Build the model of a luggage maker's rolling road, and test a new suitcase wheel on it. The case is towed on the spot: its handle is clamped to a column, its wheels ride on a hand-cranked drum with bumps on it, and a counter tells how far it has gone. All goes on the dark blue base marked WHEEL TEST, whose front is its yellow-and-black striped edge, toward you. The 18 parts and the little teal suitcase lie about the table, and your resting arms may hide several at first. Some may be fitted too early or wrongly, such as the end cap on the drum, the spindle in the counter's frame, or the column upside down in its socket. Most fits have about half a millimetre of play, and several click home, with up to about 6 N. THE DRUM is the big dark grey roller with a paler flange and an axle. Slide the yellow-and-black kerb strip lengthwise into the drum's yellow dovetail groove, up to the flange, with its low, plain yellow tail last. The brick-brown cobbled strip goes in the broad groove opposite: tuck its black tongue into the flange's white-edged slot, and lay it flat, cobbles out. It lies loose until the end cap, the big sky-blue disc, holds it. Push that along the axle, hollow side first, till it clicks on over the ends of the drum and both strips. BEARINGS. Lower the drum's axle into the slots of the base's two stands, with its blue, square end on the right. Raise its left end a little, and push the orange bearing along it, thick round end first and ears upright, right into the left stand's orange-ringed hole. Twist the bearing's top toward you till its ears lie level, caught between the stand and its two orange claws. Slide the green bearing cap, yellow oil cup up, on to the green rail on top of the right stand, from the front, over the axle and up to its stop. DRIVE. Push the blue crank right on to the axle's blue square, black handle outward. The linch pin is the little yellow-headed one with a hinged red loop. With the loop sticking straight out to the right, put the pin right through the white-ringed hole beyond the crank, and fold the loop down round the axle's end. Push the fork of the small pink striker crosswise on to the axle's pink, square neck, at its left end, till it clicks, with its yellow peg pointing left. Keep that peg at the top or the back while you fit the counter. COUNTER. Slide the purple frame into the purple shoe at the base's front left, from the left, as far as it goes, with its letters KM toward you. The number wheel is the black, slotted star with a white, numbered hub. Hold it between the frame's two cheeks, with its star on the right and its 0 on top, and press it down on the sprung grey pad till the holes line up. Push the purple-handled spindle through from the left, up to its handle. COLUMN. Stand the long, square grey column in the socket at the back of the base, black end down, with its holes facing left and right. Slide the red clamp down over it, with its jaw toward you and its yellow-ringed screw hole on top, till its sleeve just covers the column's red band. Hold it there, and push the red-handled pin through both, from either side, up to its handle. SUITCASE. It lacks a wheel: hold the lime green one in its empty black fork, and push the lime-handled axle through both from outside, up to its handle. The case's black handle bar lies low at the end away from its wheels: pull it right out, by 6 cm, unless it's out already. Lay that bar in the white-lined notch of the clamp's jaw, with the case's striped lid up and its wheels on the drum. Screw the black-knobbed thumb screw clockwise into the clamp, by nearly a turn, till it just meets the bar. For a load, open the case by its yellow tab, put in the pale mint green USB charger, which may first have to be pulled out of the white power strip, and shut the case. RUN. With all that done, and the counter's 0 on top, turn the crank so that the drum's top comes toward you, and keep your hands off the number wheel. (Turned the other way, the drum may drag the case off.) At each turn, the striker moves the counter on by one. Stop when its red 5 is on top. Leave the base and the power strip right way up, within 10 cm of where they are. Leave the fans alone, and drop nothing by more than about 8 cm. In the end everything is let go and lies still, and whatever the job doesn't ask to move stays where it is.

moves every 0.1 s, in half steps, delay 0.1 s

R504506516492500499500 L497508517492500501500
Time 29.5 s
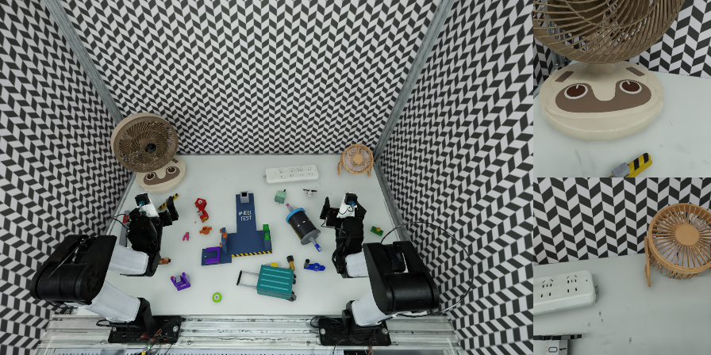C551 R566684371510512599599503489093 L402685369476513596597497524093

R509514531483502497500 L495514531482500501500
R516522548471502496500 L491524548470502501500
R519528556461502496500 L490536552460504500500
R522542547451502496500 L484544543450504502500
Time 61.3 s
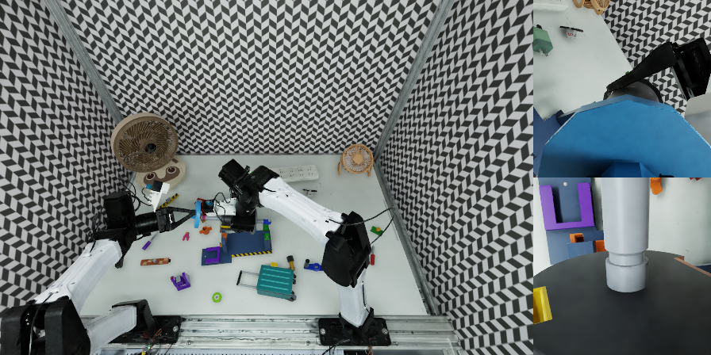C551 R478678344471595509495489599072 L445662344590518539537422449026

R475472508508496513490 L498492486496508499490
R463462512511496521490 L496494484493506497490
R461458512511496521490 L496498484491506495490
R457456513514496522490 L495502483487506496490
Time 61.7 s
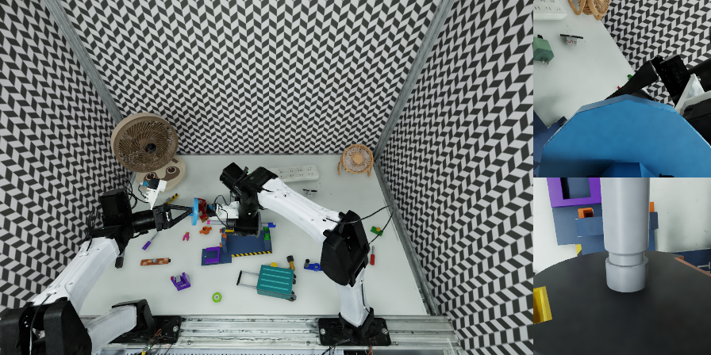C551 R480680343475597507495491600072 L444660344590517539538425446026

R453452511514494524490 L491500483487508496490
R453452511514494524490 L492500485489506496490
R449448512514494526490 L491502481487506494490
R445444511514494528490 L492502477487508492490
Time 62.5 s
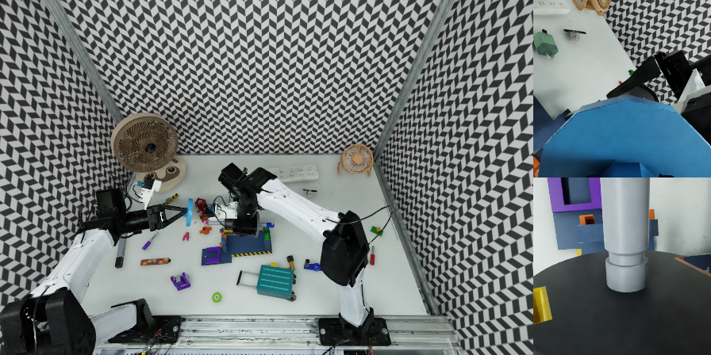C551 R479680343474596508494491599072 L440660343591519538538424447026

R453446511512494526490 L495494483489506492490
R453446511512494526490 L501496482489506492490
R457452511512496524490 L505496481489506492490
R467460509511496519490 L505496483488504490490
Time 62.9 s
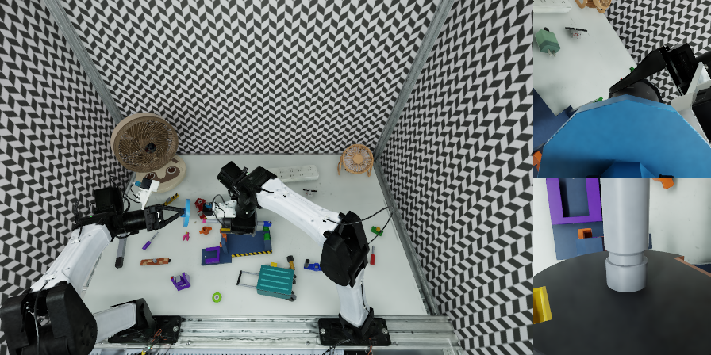C551 R476678343470595509494489599072 L438660343591520537538424447026

R481470507508498513490 L506494485490504489490
R493476505505500509490 L504494485490504489490
R498482502503500506490 L504496487489502492490
R502486500 L502498490491502493490
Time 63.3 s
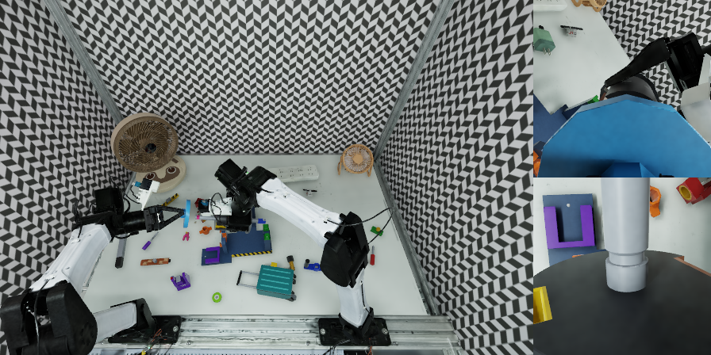C551 R473675344463592511493485599072 L438660342592519536536423447026

R504494501 L503498493493502495490
R504500501 L501498496
R504502501
R504502501
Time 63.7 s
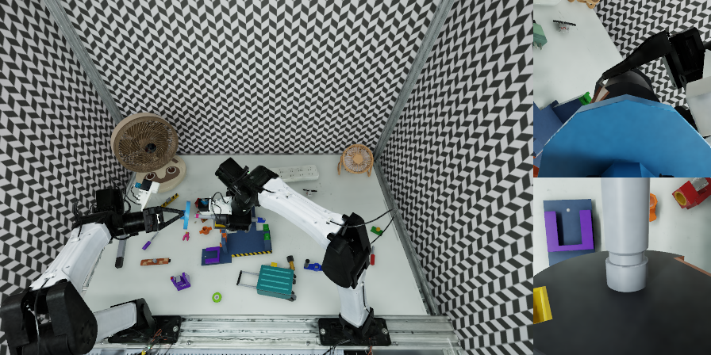C551 R473673344462592512493484599072 L439659341592517534533420450026

R504502501
R504502499
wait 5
L499480504499498504490
L497460507499498506490
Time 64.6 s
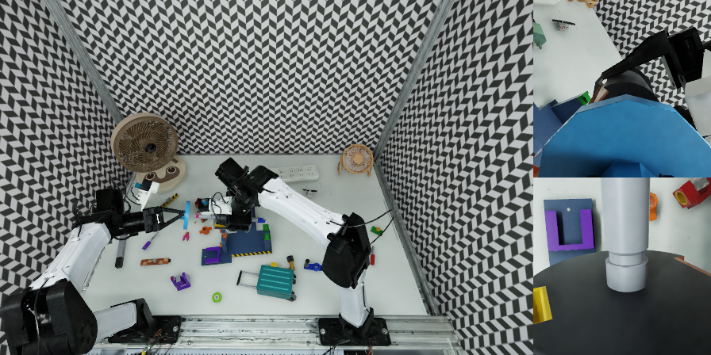C551 R473673344462592512493485599072 L439659341592517534533420450026

L487472520493494521490
L480500529487492534490
L473534537479488546490
L472552539475488550490
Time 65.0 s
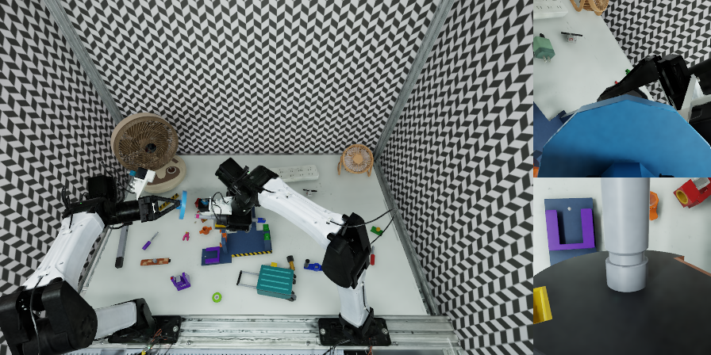C551 R473673344462592511493485599072 L436652346590524537541425449026

L467560537476486554490
L468564539477488558490
L464574540477488560490
L460582543479488560490
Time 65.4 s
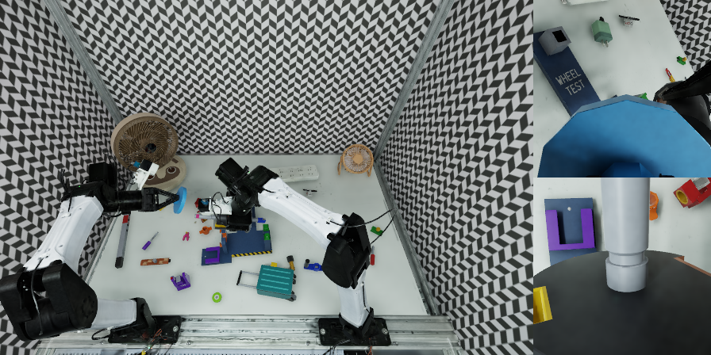C551 R473673344462592511493485599072 L432657353579548539561433458026

L456594541481488558490
L454596540483488557490
L461578532489490548490
L459574533493492546490
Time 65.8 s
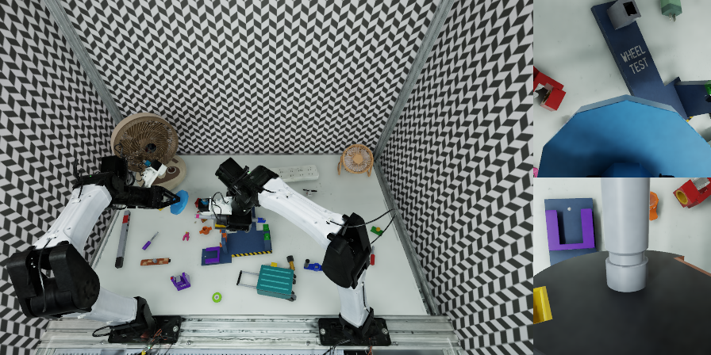C551 R473673344462592512493485599072 L427670359563569535577446468026

L457576533495494545490
L457578533495494545490
L456586531495496545490
L456588527495496545490
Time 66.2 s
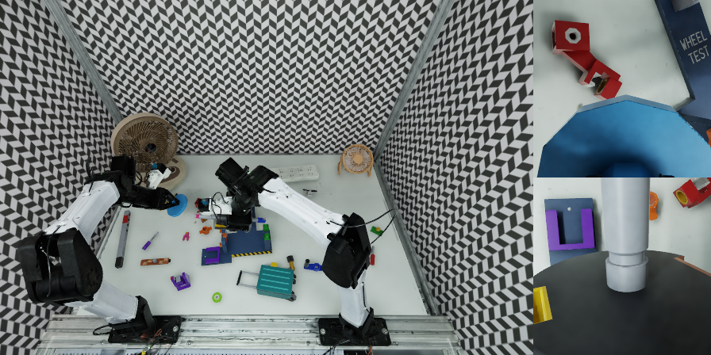C551 R473673344462592512493485599072 L421680363549581533587459472026

L455594523495496545490
L454602515493496546490
L453604513493496548490
L459584510494498541490
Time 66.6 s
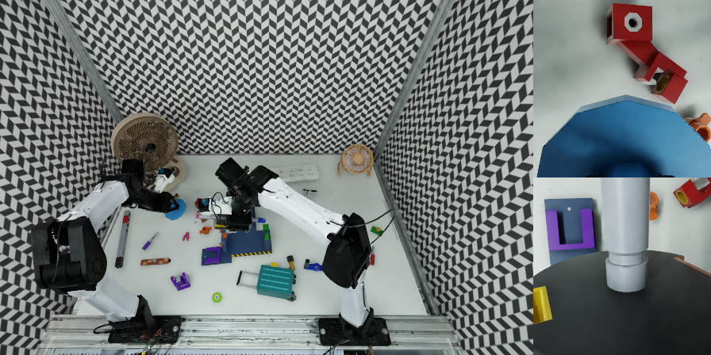C551 R473673344462592512493485599072 L416693367533589531593474474026

L459576510496498539490
L460566506496498537490
L466560503495498533490
L473556498496498529490
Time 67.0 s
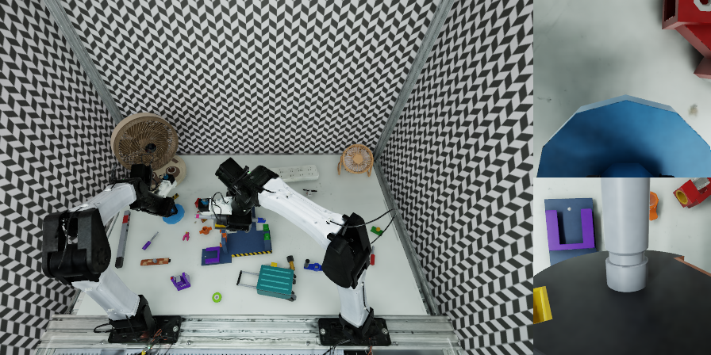C551 R473673344462592512493485599072 L411703368519594528596488475026

L479552497497498523490
L483546495497498519490
L485542496497500517490
L489534496498500514490
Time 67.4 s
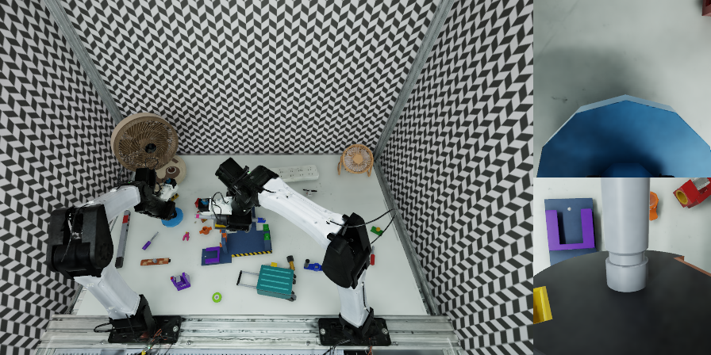C551 R473673344462592512493485599072 L409708369513595527597494475026

L493532495498500512490
L495532493498500510490
L497536492498500510490
L496536490496500511490
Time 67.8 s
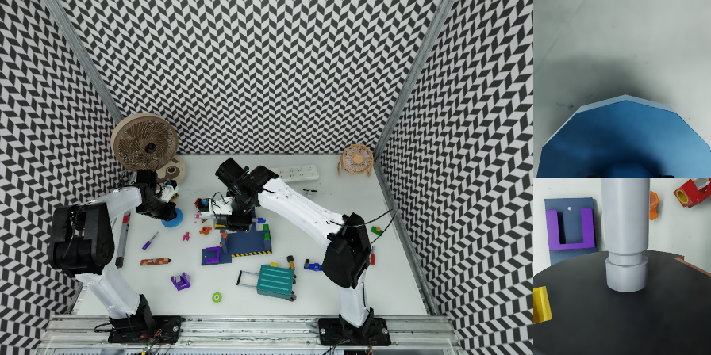C551 R473673344463592511493485599072 L408711369511595528597496475026

L496530490495498509490
L497524492497498509490
L496518490497498509490
L498518490497498509490
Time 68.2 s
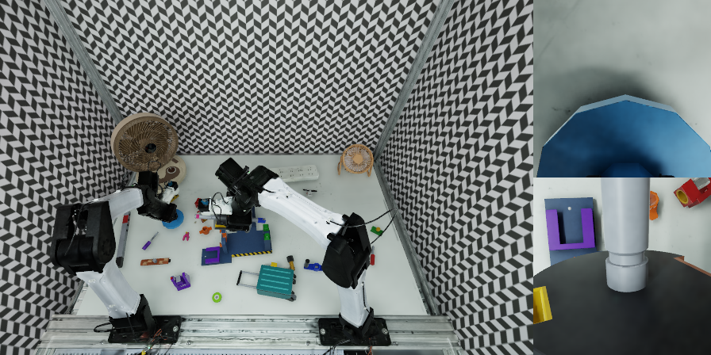C551 R473673344463592511493485599072 L408713369510596528597497475026

L498518488495498509490
L498518488495498509490
L498514488497498507490
L497510494
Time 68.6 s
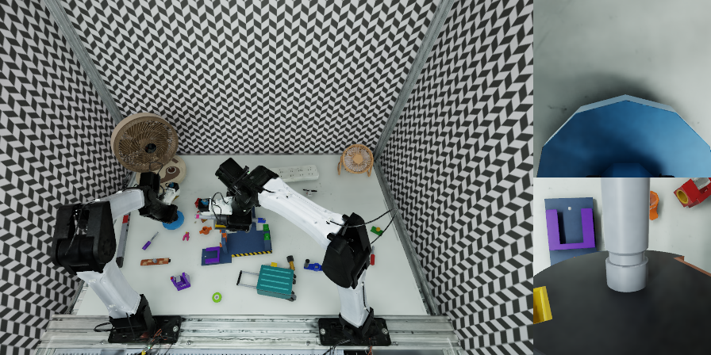C551 R473673344463592511493485599072 L408714368508596527597499474026

L496504499
hold
hold
hold
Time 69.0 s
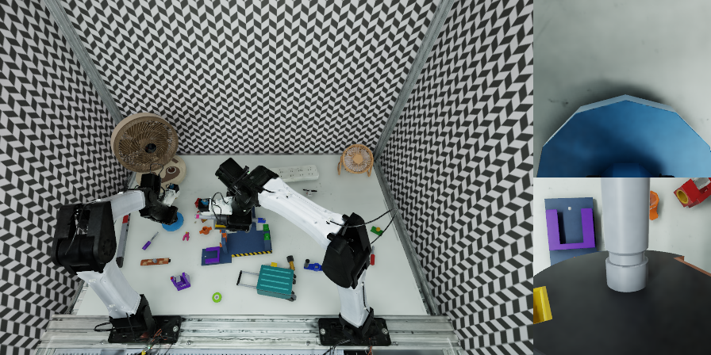C551 R473673344463592511493485599072 L407715368506596526597501475026

hold
L504502501
L504504501
L507506503
L509506503
L507504503
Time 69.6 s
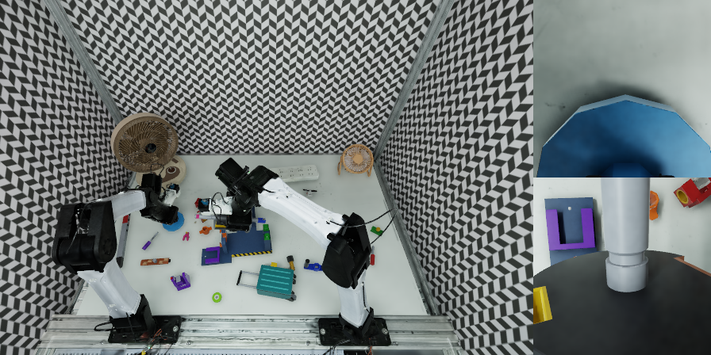C551 R473673344463592511493485599072 L408716368506596527597500475026

L504502501
hold
hold
hold
R508512501501502492490 L500500500500500500518
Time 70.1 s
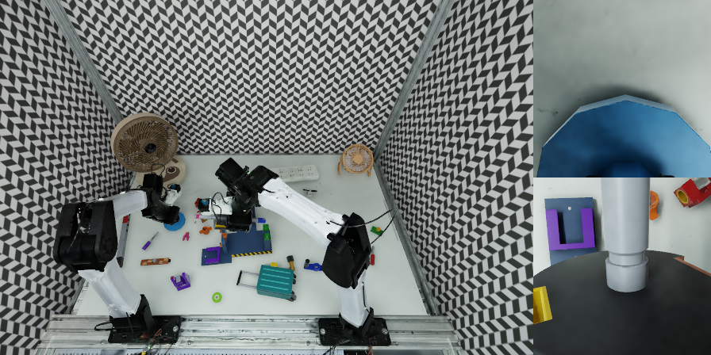C551 R473673344463592511493485599072 L409716368507596527597500475026

R518524501500502484490 L500500500500500500518
R529542504498502472490 L497484494500500500514
R535556503496502464490 L494466489
R535566505496502460490 L497440478
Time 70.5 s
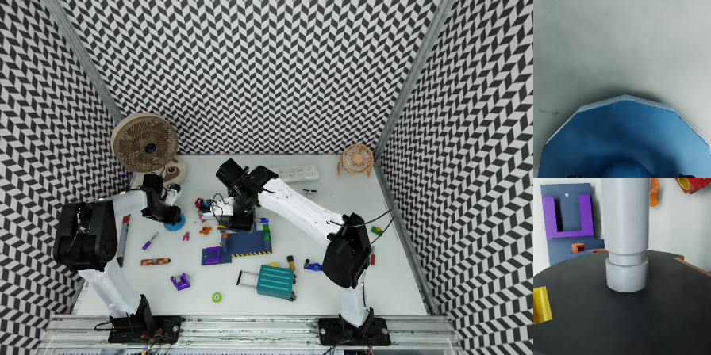C551 R476675344468594512493485599072 L409716368507596526597500475043

R529568506496500460490 L497412470504504499500
R521556505497498466490 L498410474506504499500
R516550501498498472490 L503408467508506499500
R514548502498498474490 L509416456508510497500
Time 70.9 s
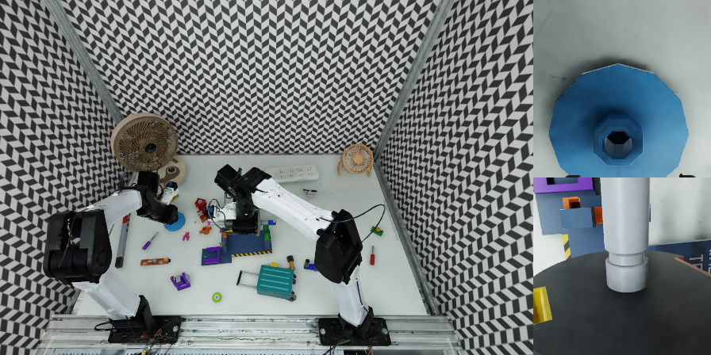C551 R481682345484598511493488599072 L409707365507596528597501475044

R514552500496498476490 L514416447505512495500
R510560498495498479490 L516418437507514495500
R506562499495498483490 L519426428505516493500
R504562497496496486490 L521434424503516493500
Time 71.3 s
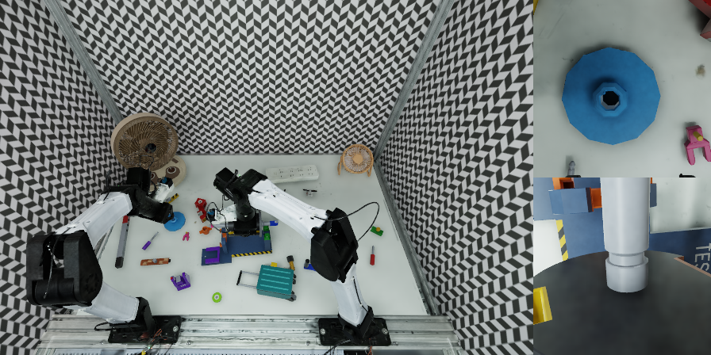C551 R482686345490599511492488599072 L410694359508594534596502471044

R501560496496496488490 L522438422503516493500
R498556498496496490490 L520448422501514494500
R496548499499496492490 L521458426501514494500
R494544499499496492490 L518466436499512494500
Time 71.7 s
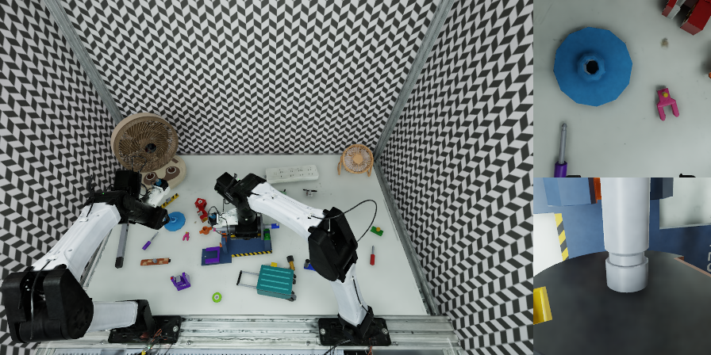C551 R483690345492599510492489599072 L412684350511592537594502466044

R496540499497496492490 L515480453499510496500
R496534499497496492490 L514484459499510496500
R497532496496496490490 L512486462499510496500
R499534496496498490490 L515482463501510496500
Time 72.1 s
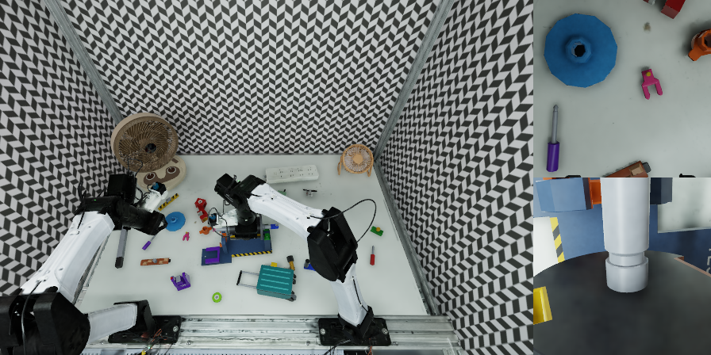C551 R483692345492599511492488599072 L413681344513592537593501464044

R499534496496498490490 L513482468501508496500
R499534496496498490490 L511484470501508496500
R499530496497498492490 L511488470501508496500
R499518496497498494490 L511488470501508496500
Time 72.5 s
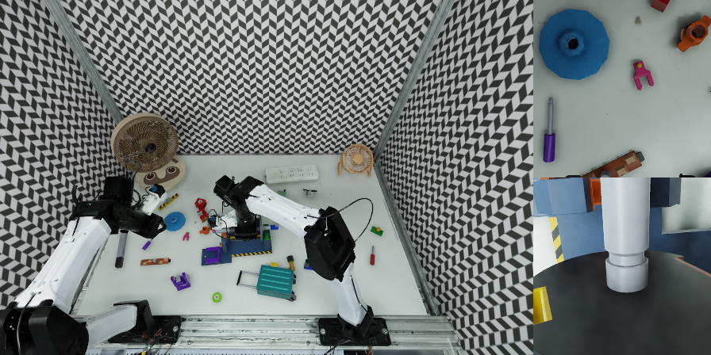C551 R483694345494599510491489599072 L414678341514591538593501462044

R502504498 L512486472502508498500
L511488478502506498500
L509492482500506498500
L508494487500506498500
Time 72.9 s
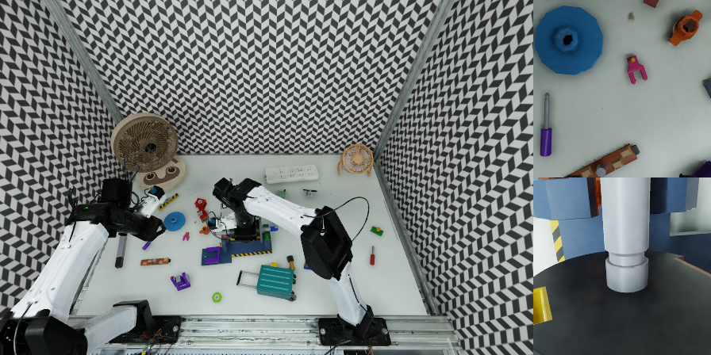C551 R483696345495599509491490599072 L415677339515591538592501461044

L506494487
L506494489
L507494491
L505494491
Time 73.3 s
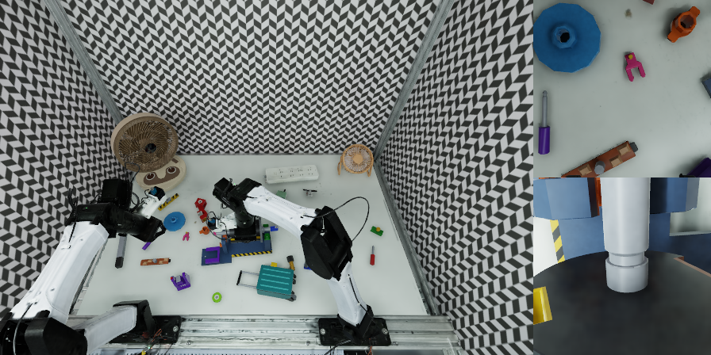C551 R483696345495599509490490599072 L415677338515591538592501460044

L503496495
L504498497
hold
hold
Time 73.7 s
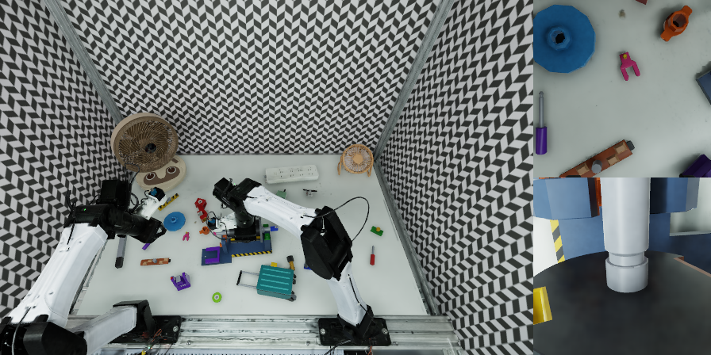C551 R483696345495599509490490599072 L416677337517591538591501458044

hold
hold
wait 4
R498492500
R498484500500498502490
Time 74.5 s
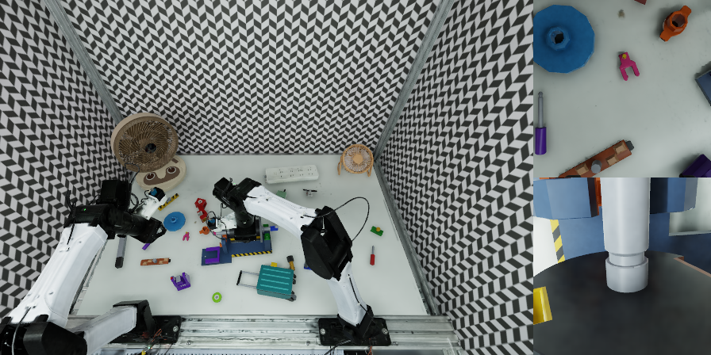C551 R483696345495599509490490599072 L416677337517591538591500458044

R496488501
R498498498
R500508498
R502514498
